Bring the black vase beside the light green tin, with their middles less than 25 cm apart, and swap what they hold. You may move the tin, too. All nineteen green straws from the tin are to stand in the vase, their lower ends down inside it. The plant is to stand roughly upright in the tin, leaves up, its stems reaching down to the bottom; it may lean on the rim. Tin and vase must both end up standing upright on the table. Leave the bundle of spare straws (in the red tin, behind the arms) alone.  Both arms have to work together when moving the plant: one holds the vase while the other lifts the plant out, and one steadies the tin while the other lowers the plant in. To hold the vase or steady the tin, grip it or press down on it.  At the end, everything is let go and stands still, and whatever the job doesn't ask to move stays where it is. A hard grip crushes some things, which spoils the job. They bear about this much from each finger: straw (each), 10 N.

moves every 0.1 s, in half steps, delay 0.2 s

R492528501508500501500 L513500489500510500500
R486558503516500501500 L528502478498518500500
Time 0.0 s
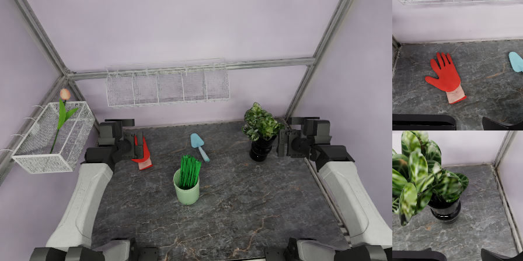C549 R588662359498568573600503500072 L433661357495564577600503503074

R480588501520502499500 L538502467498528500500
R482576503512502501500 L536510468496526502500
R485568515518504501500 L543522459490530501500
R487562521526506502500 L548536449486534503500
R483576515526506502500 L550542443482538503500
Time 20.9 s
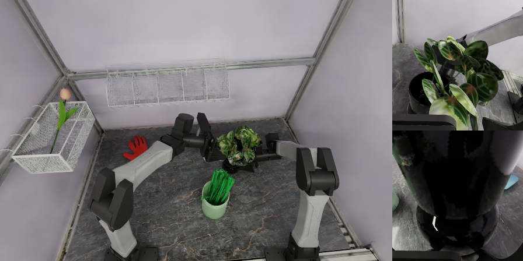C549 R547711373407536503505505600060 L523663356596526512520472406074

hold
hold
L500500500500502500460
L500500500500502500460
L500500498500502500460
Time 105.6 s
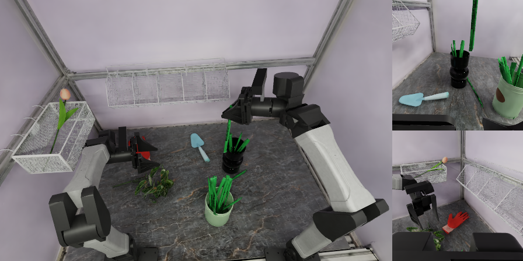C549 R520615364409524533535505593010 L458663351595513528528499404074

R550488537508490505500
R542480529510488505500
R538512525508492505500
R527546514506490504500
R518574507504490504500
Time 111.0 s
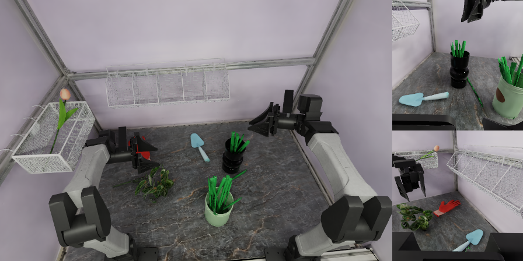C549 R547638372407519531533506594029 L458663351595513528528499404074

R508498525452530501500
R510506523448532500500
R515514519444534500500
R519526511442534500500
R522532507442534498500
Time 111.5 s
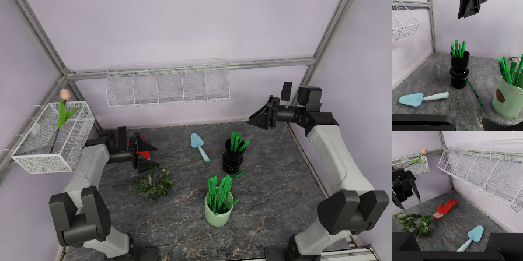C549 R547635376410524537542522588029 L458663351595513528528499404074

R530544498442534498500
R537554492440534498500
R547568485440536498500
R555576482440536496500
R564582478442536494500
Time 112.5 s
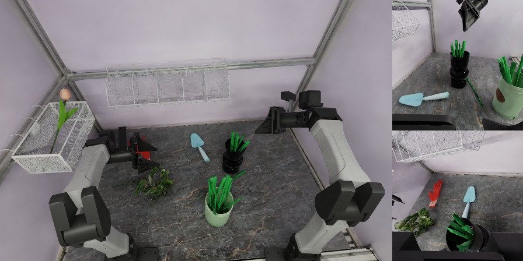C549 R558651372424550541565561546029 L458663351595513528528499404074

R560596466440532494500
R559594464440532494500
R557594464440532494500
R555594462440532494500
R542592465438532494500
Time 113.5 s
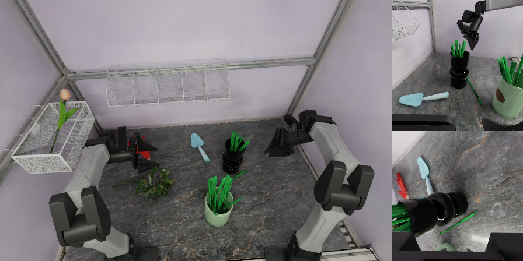C549 R573680364438575522572566479029 L458663351595513528528499404074

R480564493444532494500
R476560496444532492500
R476554502446534492500
R476550506449534491500
R476548506451532491500
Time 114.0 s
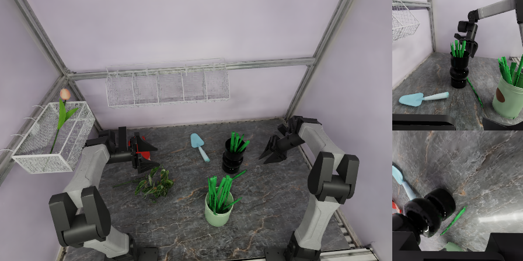C549 R569690363441580508568555452029 L458663351595513528528499404074

R478550506451532491500
R480548505451532491500
R482542505457528489500
R486534503463524489500
R492522501473518490500
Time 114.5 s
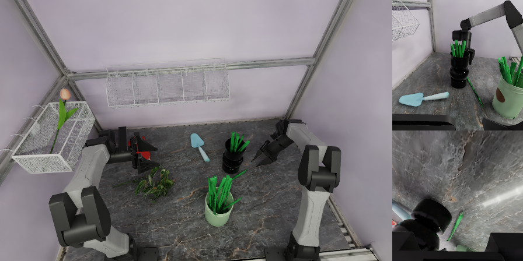C549 R562700365442581492559535427029 L458663351595513528528499404074

R496518500476516492500
R498518500478516493500
R498522500478514493500
R494524500478514493500
R494524500478512493500
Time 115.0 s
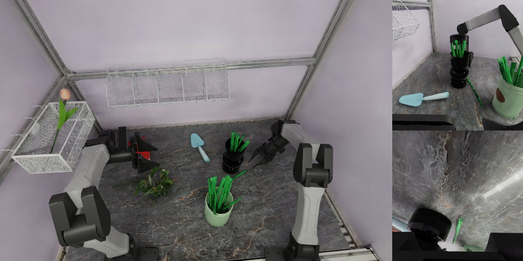C549 R560703365443581487554525420029 L458663351595513528528499404074

R494522500478512493500
R498516500484510493500
R500512500488508493500
R504508498492506493500
R504508498492506493500
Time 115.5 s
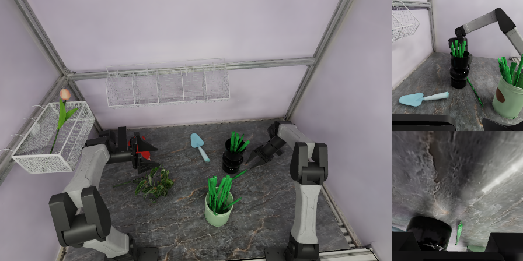C549 R558705366443580482550517415029 L458663351595513528528499404074

R504508498494504496500
R504508498494504496500
R504508498494504496500
R504508498496502496500
R504506498
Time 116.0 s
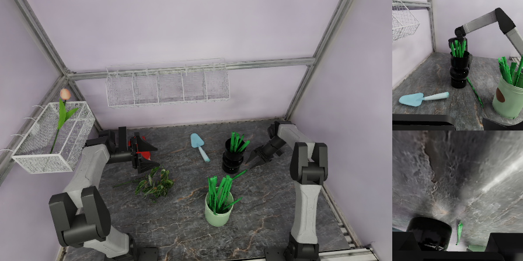C549 R558705366443580482549515414029 L458663351595513528528499404074

hold
hold
hold
R492514495
R484526493
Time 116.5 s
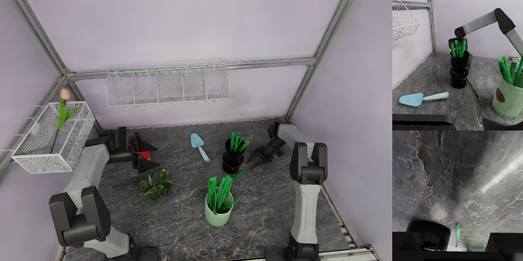C549 R558706365445581481549513414029 L458663351595513528528499404074

R481536491
R478540493
R482534499
R488526503506502500500
R490522505506502502500
R490520505506500502500
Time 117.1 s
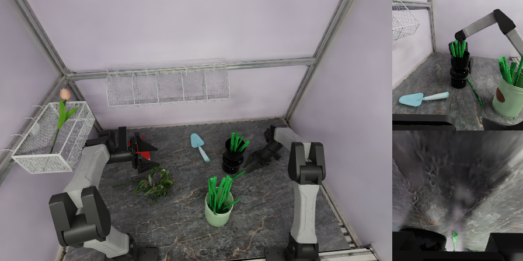C549 R555711363445581479549510414029 L458663351595513528528499404074

R488522503506500502500
R486524499
R484526497
R488520501
R490514503506500502500
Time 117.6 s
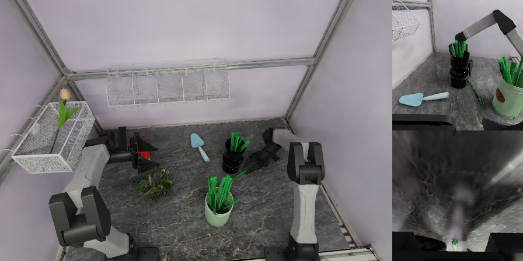C549 R554714362446581479549511414029 L458663351595513528528499404074

R494510504506500502500
R494510502
R494508502
R494506502
R496504502
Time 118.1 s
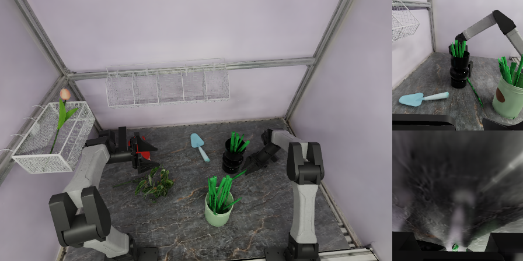C549 R554715362446582480549511414029 L458663351595513528528499404074

R496502500
R496502500
R496502500
R498502500502500502480
R498504500502500500480
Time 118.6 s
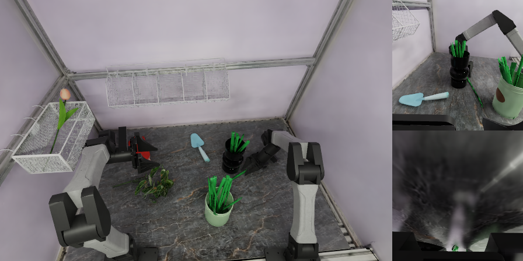C549 R553716362445581480549512413029 L458663351595513528528499404074

R498502504504500500492
R499500510
R499500508
R499500508
R499500508
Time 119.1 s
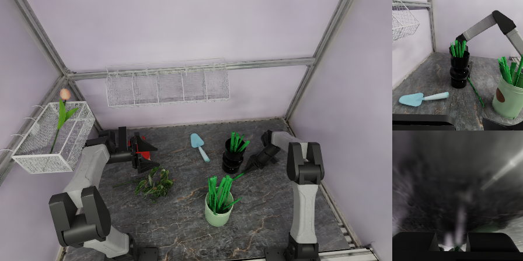C549 R553716361444580479548511413007 L458663351595513528528499404074

R499500508
R499500508
R499500508
R499500508
R499500508
R499502508506500498508
R499502508506500498508
R500502506504498498496
R502502502502498496492
hold
R504502502
R504502502
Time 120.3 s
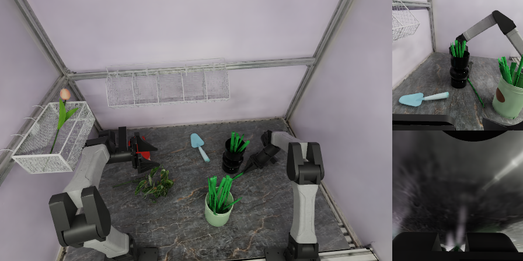C549 R552716362443580480548512413004 L458663351595513528528499404074

R502502504
R502500504
R502500504
R502500504
R502500504
R502500504502498498508
R502500504502498498508
hold
R504502500500498496494
R504502500500498496494
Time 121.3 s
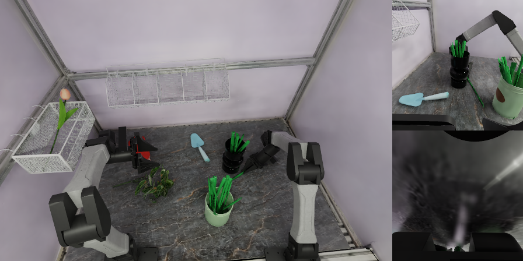C549 R552716362442579481548513413011 L458663351595513528528499404074

hold
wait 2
R508482505
R512462507
R516434501508502497500
R522408495516506495500
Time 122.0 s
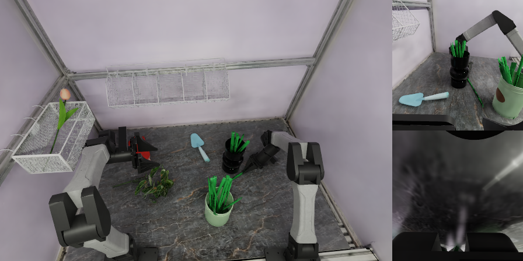C549 R552716362443580480548513413004 L458663351595513528528499404074

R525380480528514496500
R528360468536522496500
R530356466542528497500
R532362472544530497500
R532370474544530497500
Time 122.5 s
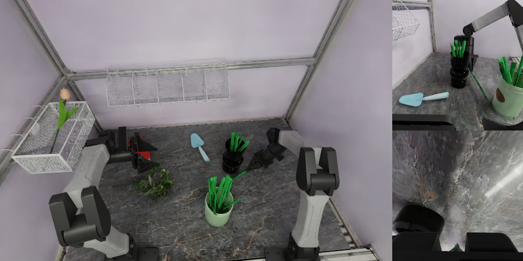C549 R555698356446584496545525414003 L458663351595513528528499404074

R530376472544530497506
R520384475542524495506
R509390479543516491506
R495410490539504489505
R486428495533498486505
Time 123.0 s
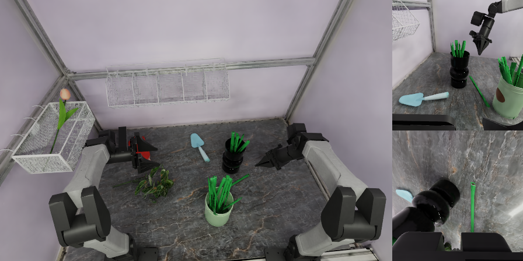C549 R559674351452582532534551421001 L458663351595513528528499404074

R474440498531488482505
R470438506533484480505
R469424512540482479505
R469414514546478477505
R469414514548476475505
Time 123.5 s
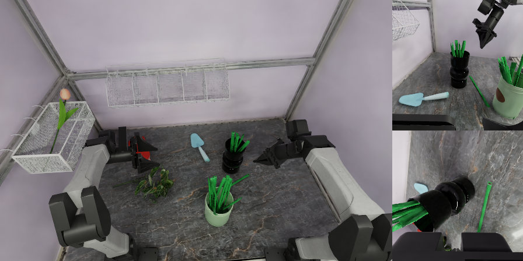C549 R553667350457580542545559433001 L458663351595513528528499404074

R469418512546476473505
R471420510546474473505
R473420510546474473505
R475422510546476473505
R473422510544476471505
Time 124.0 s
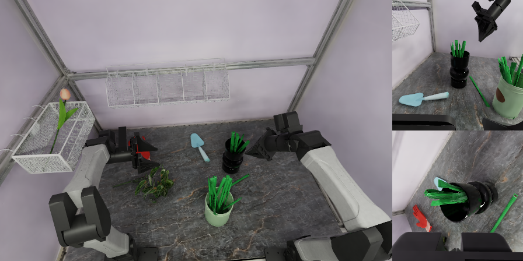C549 R542655353460573556565565461001 L458663351595513528528499404074

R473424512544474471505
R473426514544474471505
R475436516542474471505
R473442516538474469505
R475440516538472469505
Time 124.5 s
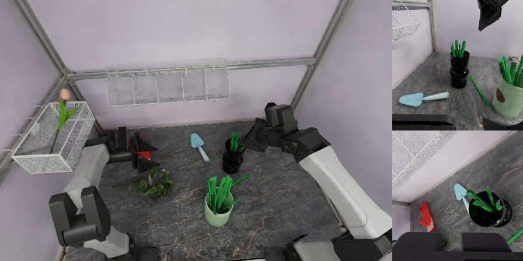C549 R535643355460563567578562489001 L458663351595513528528499404074

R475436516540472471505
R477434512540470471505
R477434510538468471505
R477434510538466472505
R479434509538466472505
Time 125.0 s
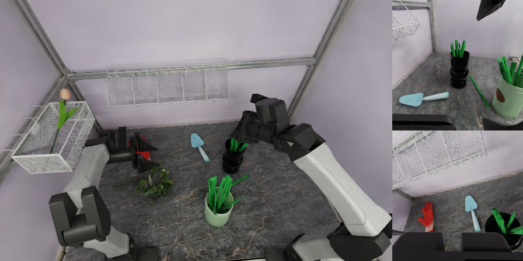C549 R526632357455552573586547520001 L458663351595513528528499404074

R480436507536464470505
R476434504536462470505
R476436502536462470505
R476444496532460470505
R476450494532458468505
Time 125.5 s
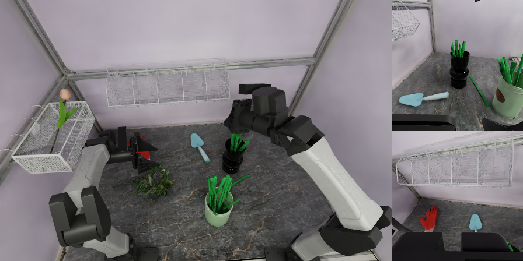C549 R520619360447540575585527545001 L458663351595513528528499404074

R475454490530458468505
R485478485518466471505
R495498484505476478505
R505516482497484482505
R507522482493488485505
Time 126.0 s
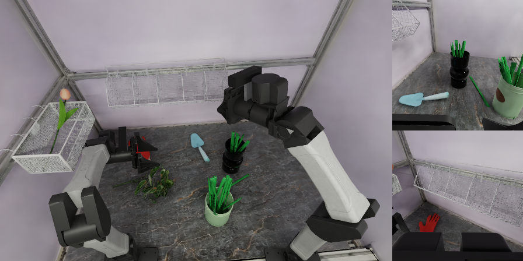C549 R514607362439531573577506563001 L458663351595513528528499404074

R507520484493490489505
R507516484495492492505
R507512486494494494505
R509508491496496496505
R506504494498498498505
